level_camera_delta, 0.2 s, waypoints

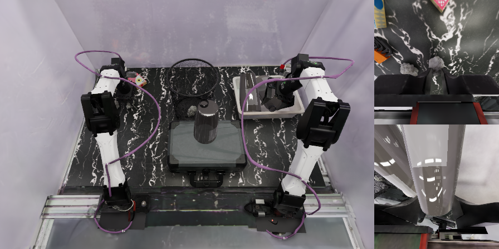R 371 756 547, -25 94 24, 94 29 -15, 77. L -319 833 622, 3 97 24, 99 0 -12, 26. Camera 855, -2 86 51, 100 2 0

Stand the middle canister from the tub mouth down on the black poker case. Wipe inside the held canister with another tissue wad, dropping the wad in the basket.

R505455500511498501459 L502467502503500499474
